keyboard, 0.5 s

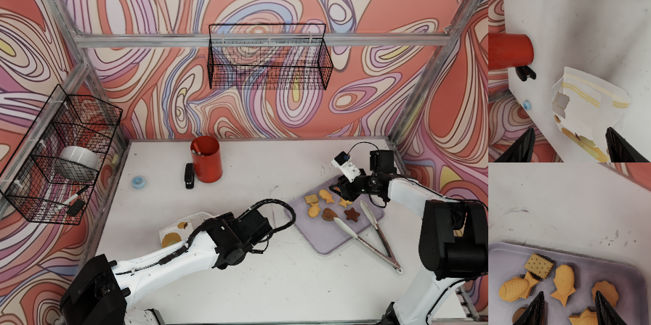R 310 796 558, -47 72 52, 74 0 67, 50. L -61 746 364, -18 76 62, 31 64 -70, 71. Camera 890, -1 77 64, 100 1 0

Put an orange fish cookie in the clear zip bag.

R> x1 L> d5 f20 s4 k1 e1 j1 x1
